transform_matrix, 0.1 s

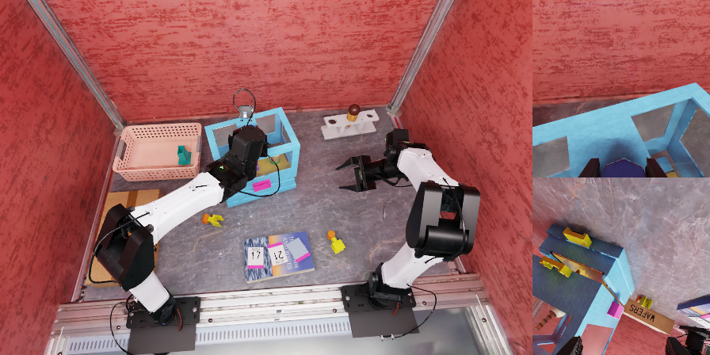R 331 -245 127, 24 72 -65, -90 -9 -43, 52. L 431 28 265, 95 -9 -29, -9 -100 0, 28. Camera -119 4 887, 53 -1 -85, -6 -100 -2
right matrix: 0.367 -0.898 0.244 0.331 -0.691 -0.087 0.718 -0.245 -0.623 -0.432 -0.652 0.127; gripper: 0.052
left matrix: 0.293 -0.094 0.951 0.431 -0.025 -0.996 -0.091 0.028 0.956 0.003 -0.294 0.265; gripper: 0.028

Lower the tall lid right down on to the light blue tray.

right matrix: 0.366 -0.898 0.243 0.331 -0.691 -0.087 0.718 -0.245 -0.623 -0.431 -0.653 0.127
left matrix: 0.298 -0.096 0.950 0.430 -0.031 -0.995 -0.091 0.025 0.954 -0.002 -0.300 0.262; gripper: 0.000
